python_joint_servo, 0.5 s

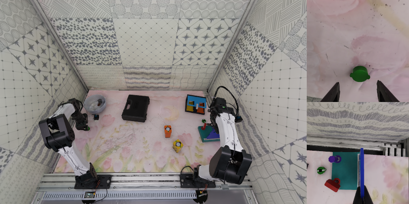R joints -16 81 72 -69 28 66, 244 -458 178, 4 -50 -86, -100 -7 0, 3. L joints 22 114 84 -60 -1 95, 344 448 42, 0 1 -100, -95 -30 0, 58. Camera -106 -40 878, 63 -1 -78, -1 -100 1
right.servo_j([-0.283, 1.414, 1.262, -1.204, 0.489, 1.154])
right.gripper.move(0.003)
left.servo_j([0.387, 1.984, 1.470, -1.039, -0.023, 1.657])
left.gripper.move(0.058)

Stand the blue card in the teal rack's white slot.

right.servo_j([-0.283, 1.414, 1.262, -1.204, 0.487, 1.154])
right.gripper.move(0.000)
left.servo_j([0.392, 1.992, 1.471, -1.054, -0.020, 1.650])
left.gripper.move(0.059)
